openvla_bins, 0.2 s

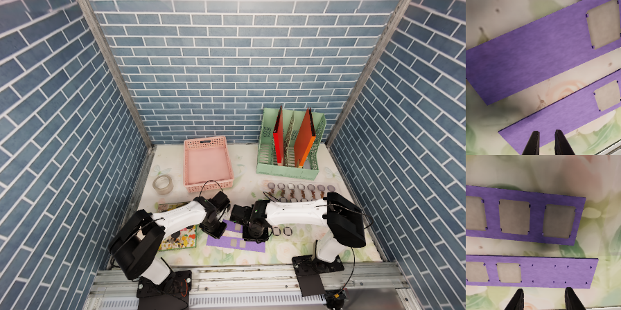R 87 356 808, -2 67 74, 100 6 -3, 35. L -68 347 829, 17 69 70, 84 27 -47, 14. Camera 891, 1 -66 -75

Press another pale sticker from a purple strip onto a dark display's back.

113 136 131 128 128 129 100 116 140 123 126 129 121 19
